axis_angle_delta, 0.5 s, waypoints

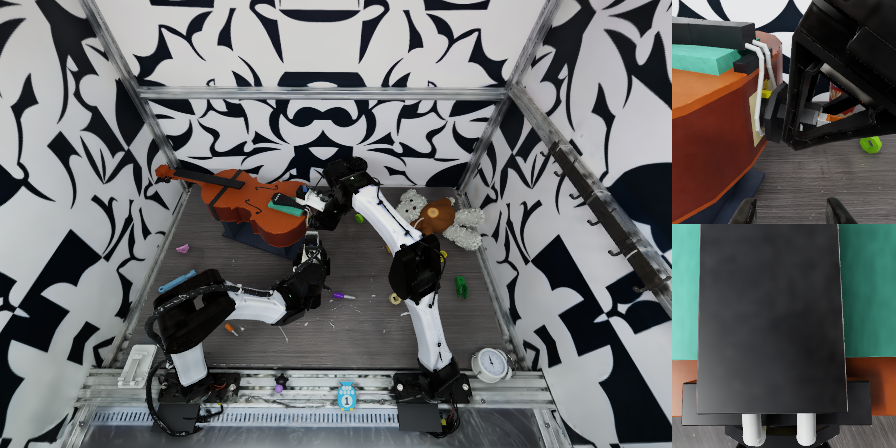R 425 5 174, 16 48 -86, 93 -37 -3, 24. L 352 18 166, 99 0 -11, 0 -100 -1, 33. Camera -137 -39 897, 61 -1 -79, 0 -100 1

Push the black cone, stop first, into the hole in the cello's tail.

right position: 1.1 2.3 0.8; rotation: 0.64 -0.71 0.31 6.7; gripper: 0.0
left position: 0.0 0.0 0.0; rotation: -0.79 -0.26 -0.56 0.4; gripper: 3.3
